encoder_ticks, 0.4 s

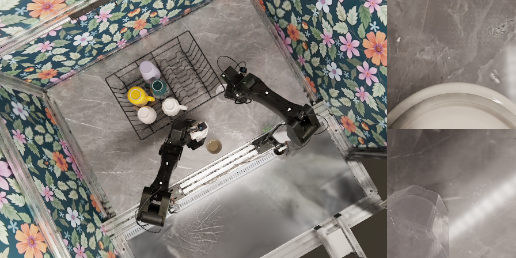R joints 17 91 63 -57 -3 62, 274 -220 78, 5 7 -100, -71 -70 -9, 43. L joints -42 93 42 -2 31 34, 211 -3 51, 3 -71 -70, -100 -4 0, 93. Camera 170 44 1216, 5 -2 -100, -48 -87 0
2236,3079,2761,1398,2018,2752,43,1572,3108,2528,2022,2396,2438,93

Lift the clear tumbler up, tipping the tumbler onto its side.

2234,3099,2763,1402,2022,2750,38,1574,3116,2524,2012,2387,2442,96
